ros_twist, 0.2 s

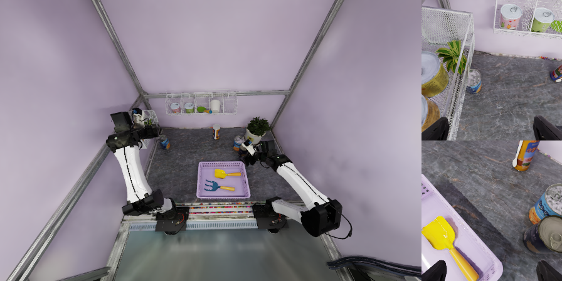R 300 -166 204, 54 53 -65, 70 -71 0, 88. L 347 393 411, 81 1 -59, 5 -100 6, 80. Camera -121 59 877, 63 -1 -77, -2 -100 -1

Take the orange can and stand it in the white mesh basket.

right_twist: {linear: {x: 0.000, y: 0.000, z: 0.000}, angular: {x: 0.00, y: 0.00, z: 0.00}}
right_gripper: {position: 0.088}
left_twist: {linear: {x: 0.007, y: -0.252, z: -0.064}, angular: {x: 0.01, y: -0.05, z: -0.18}}
left_gripper: {position: 0.079}
